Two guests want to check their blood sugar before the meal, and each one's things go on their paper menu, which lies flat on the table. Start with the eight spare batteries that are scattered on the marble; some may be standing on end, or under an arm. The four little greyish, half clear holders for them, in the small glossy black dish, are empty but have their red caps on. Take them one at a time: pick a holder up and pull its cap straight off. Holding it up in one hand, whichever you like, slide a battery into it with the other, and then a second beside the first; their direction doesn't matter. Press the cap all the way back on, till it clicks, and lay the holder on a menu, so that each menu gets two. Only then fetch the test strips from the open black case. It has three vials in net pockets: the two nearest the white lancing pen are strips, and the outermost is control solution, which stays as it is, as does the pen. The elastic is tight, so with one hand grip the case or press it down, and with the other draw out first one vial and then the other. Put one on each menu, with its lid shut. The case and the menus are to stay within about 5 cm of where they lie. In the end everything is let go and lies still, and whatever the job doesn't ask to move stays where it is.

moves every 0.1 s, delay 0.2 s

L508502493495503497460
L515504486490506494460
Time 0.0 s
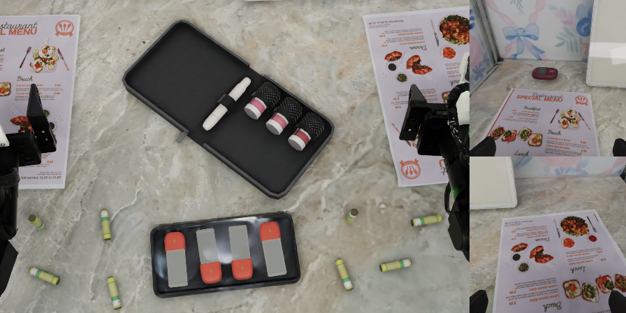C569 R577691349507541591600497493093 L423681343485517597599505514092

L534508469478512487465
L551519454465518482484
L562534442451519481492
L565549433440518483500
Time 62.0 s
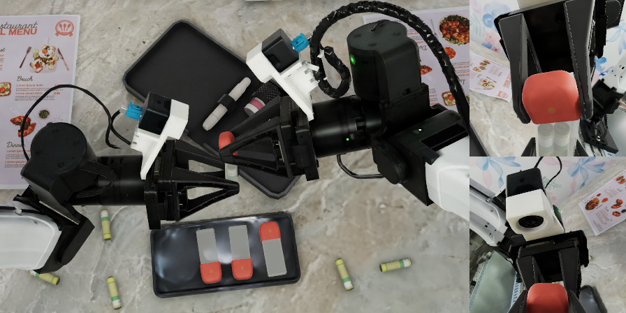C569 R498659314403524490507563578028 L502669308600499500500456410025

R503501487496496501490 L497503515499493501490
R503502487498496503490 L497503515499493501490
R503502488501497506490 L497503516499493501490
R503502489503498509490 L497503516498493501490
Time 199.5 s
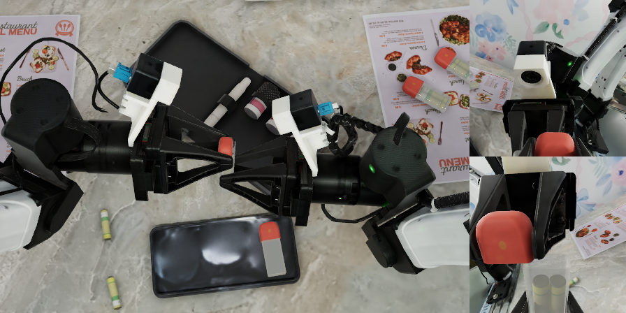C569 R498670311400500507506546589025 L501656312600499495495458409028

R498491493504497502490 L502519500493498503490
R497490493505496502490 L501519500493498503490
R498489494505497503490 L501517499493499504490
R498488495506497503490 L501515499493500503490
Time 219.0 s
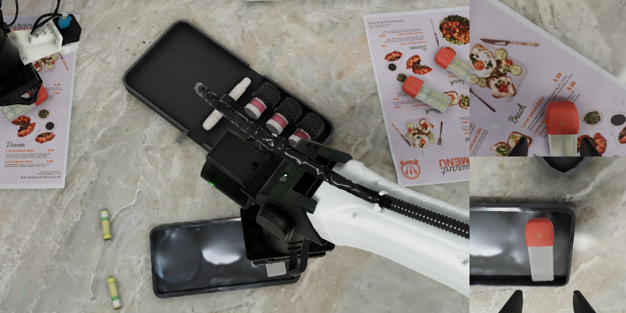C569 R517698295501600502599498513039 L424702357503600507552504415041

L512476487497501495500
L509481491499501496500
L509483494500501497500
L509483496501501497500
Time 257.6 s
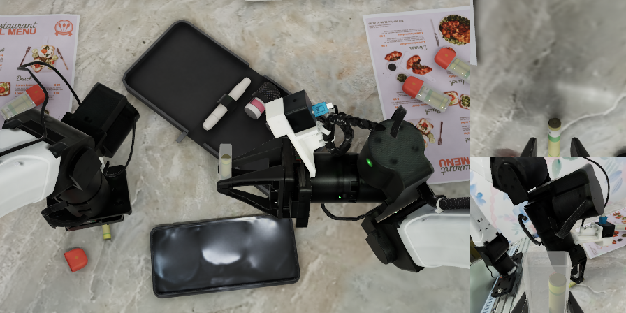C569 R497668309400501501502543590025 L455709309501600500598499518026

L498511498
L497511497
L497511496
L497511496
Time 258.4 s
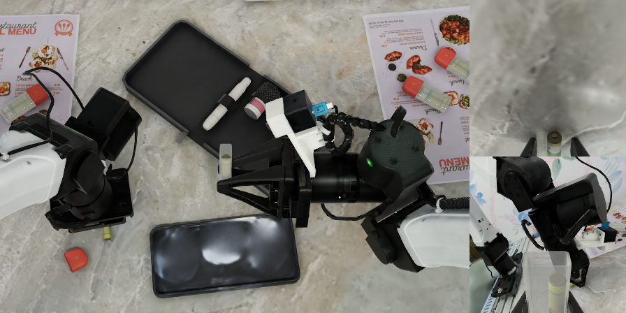C569 R497668309400501501502543590025 L455712308500600499598500518026

hold
hold
hold
L500500499500500500473
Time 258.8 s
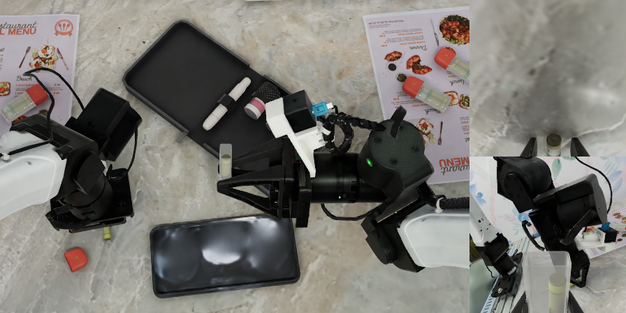C569 R497668309400501501502543590025 L455712308500600499598500518026

L500500499500500500473
L500500500500500500490
L500500500500500500491
L500500500500500500491
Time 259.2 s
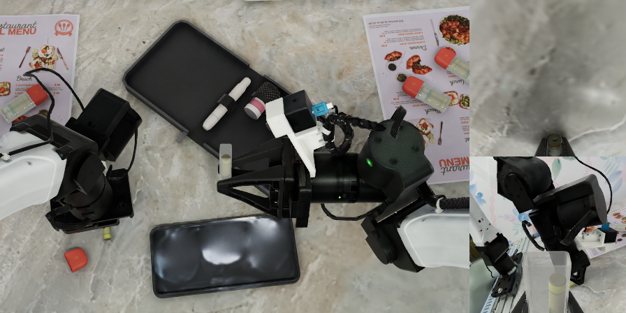C569 R497668309400501501502543590025 L455712308500600499598500518009

L500500500500500500491
L500493500
L500486500
L503468501499504496491
L507450503500507492491
L518434508501516481491
L524428507500523472491
L529429505500531465492
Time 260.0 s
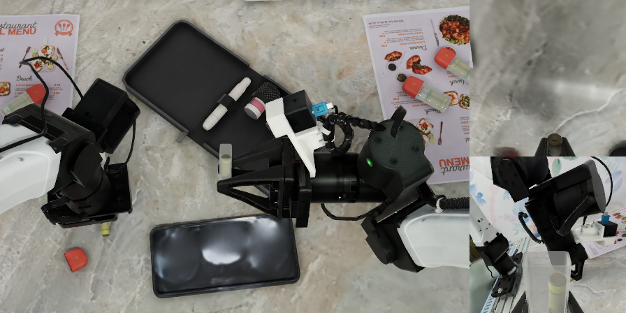C569 R497668309400501501502543590025 L457702311505600500599495511009

L534431501502537461492
L538431499507541458492
L541428500512542455492
L542426501518540454492
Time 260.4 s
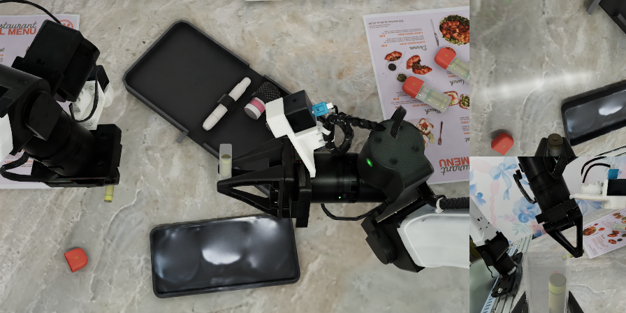C569 R497668309400501501502543590025 L464684316537593497591463483009

L542425502522539453492
L541426503526537453492
L540425505529535452492
L539427505531531453492
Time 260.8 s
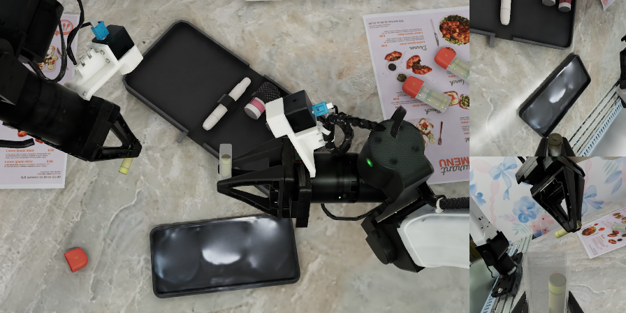C569 R497668309400501501502543590025 L474665319568573494558441445009

L538427506533528454492
L537438504529522460492
L537447503525518467492
L538464499517513476492
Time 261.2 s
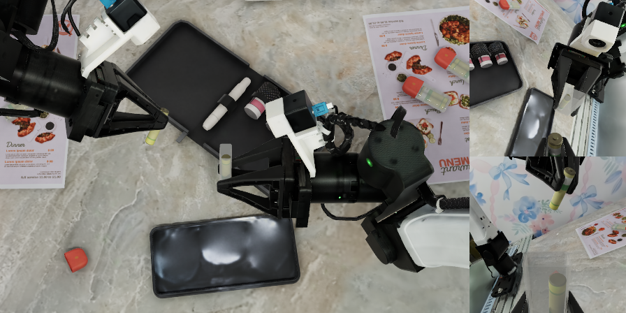C569 R497668309400501501502543590025 L484650322588546490519445419009

L539477495511509483492
L534489494505505488492
L528493494503503491492
L520492494504502492491
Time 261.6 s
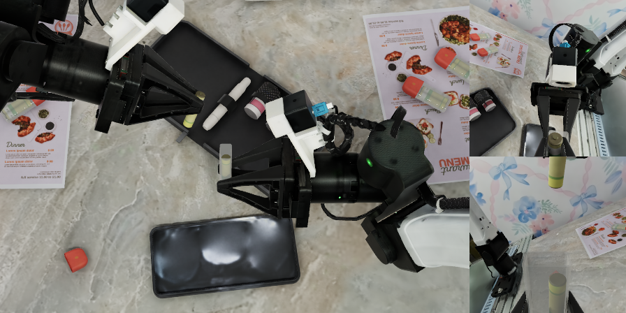C569 R497668309400501501502543590025 L495648321593535486504453412009

L514494494505501493491
L509493494505501494491
L506489495506501494491
L505482496507501494491
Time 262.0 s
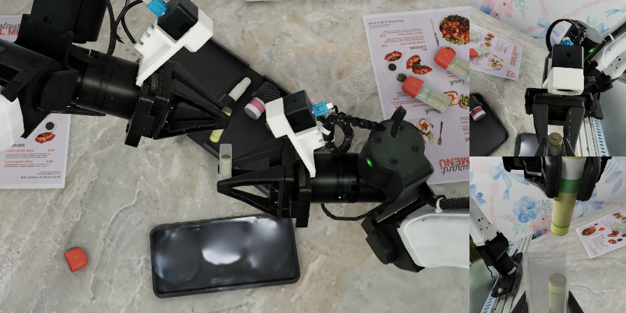C569 R497668309400501501502543590025 L500653319593533485503451413009

L503480496506501494491
L503480496505501495491
L502480496505502495491
L502481496505502495491
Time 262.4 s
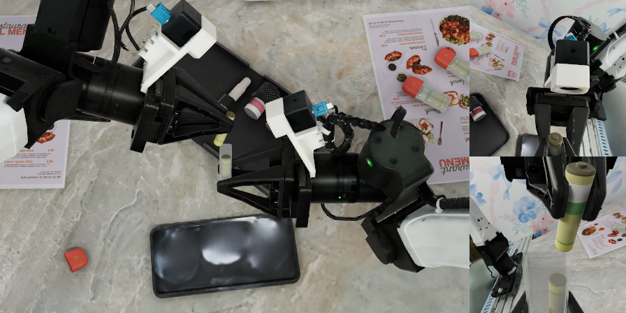C569 R497668309400502501502543590025 L500653319594532486503453412009

L502481495505502495491
L502483495504502495491
L502487496503502496491
L501493498501502497491
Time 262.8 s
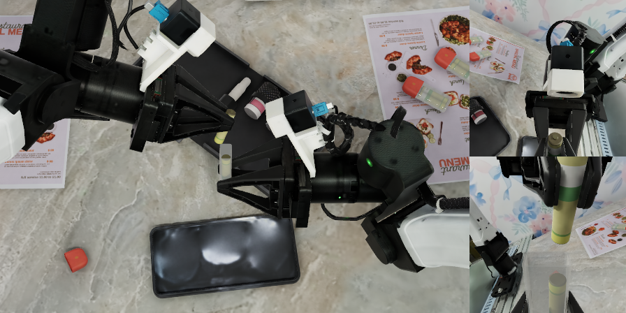C569 R497668309400502501502543590025 L501650319594531487502456410009

L501498499
hold
hold
hold
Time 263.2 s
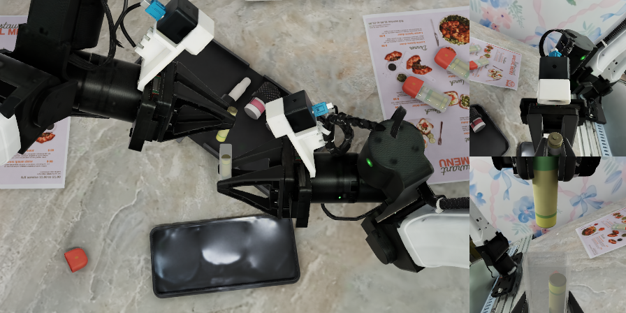C569 R497668309400502501502543590025 L501648318595529486500457410009

hold
L500502501
L500502501
L500502501
L500502501
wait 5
L499505499
L499509497499499501491
L498514495
R500500500 L498518493498499502491
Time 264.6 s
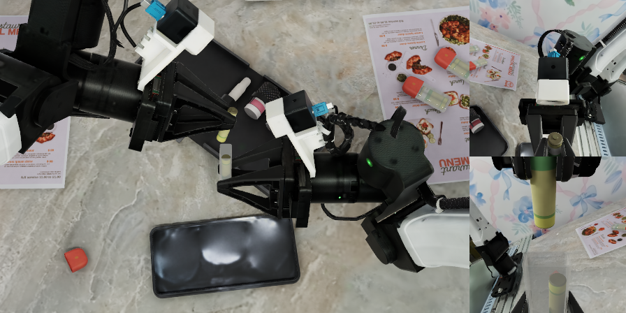C569 R497668309400502501502543590025 L501649318595528486499457410009

R500501499 L498516493498499502491
R500501499501501500490 L499514493499499502491
R500500499 L499514492498499503491
R500498500503501501490 L499515491497499503491
